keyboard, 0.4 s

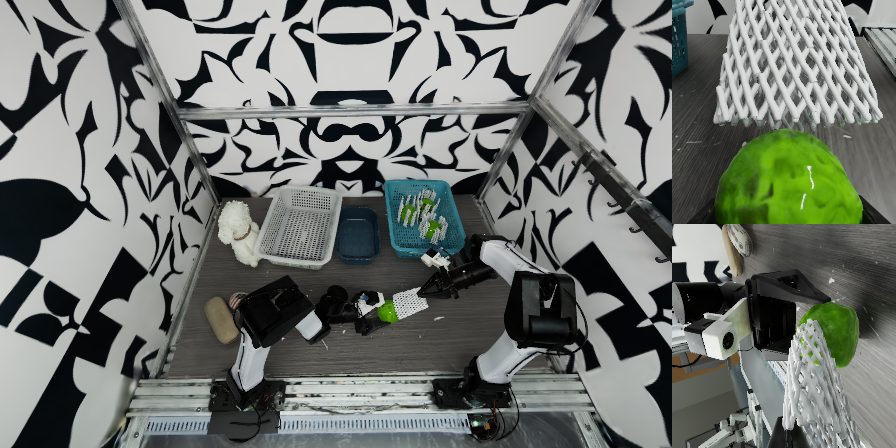R 243 757 357, -86 47 -18, 47 88 5, 3. L 142 850 339, 96 26 14, 14 0 -99, 67. Camera 907, 0 78 63, 100 0 0

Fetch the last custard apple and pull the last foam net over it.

R> a4 f3 s1 x3 L> s1 x10
